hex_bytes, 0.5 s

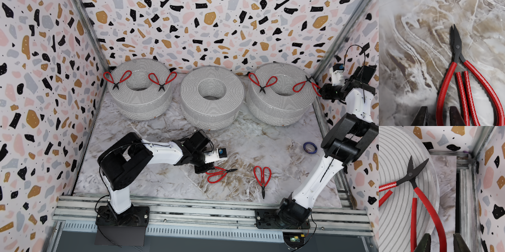R 614 772 664, -1 73 69, 100 1 1, 22. L 99 903 358, 62 79 5, 8 -1 -100, 22. Camera 931, 0 85 52, 100 0 0

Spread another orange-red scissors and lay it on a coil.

9027FB6FD80180C808C207A77FD85F800800800C3C
